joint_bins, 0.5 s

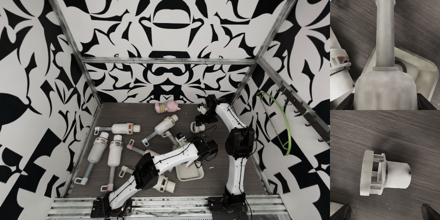R joints 6 126 116 -72 -7 -11, 459 -245 111, 13 12 -98, 29 -95 -8, 87. L joints -68 134 131 -86 -30 -100, 246 -80 134, 46 21 -86, 51 -85 7, 70. Camera -91 66 900, 65 -5 -76, -3 -100 4

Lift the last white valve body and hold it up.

117 133 132 124 107 74 255 123 137 103 154 130 128 168
